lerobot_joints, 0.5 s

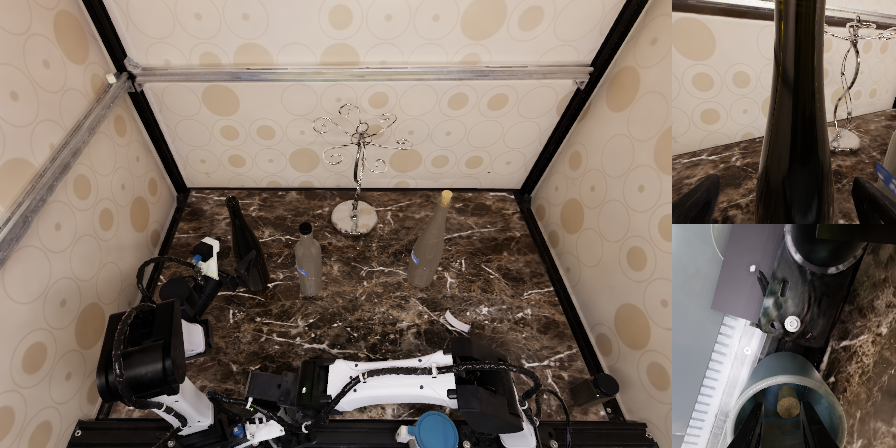R joints 86 119 93 -47 -8 -23, 12 160 77, -13 31 -94, 94 34 -2, 28. L joints 13 93 18 78 39 0, 377 300 187, 92 -40 5, -40 -92 -3, 94. Camera -127 54 899, 63 0 -77, 1 -100 0
{"right_j1.pos": 85.9, "right_j2.pos": 119.0, "right_j3.pos": 92.7, "right_j4.pos": -46.6, "right_j5.pos": -8.5, "right_j6.pos": -22.6, "right_grip.pos": 30, "left_j1.pos": 13.3, "left_j2.pos": 92.6, "left_j3.pos": 17.8, "left_j4.pos": 78.4, "left_j5.pos": 39.3, "left_j6.pos": 0.1, "left_grip.pos": 99}

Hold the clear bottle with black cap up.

{"right_j1.pos": 83.1, "right_j2.pos": 109.8, "right_j3.pos": 94.0, "right_j4.pos": -52.0, "right_j5.pos": -10.5, "right_j6.pos": -24.1, "right_grip.pos": 17, "left_j1.pos": -3.0, "left_j2.pos": 73.2, "left_j3.pos": 6.1, "left_j4.pos": 68.0, "left_j5.pos": 14.1, "left_j6.pos": 0.7, "left_grip.pos": 100}
